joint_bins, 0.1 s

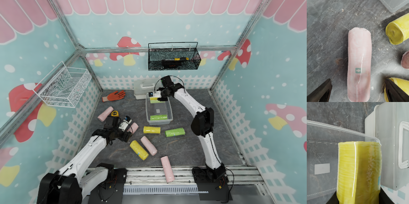R joints 28 137 134 -51 -12 -72, 516 2 150, 41 44 -80, 86 9 50, 40. L joints -9 64 35 -33 12 21, 250 230 75, 41 -28 -87, -53 -85 2, 82. Camera -53 41 797, 62 0 -78, 0 -100 0

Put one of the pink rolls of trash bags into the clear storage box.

127 131 127 126 126 129 0 126 138 126 140 127 126 225
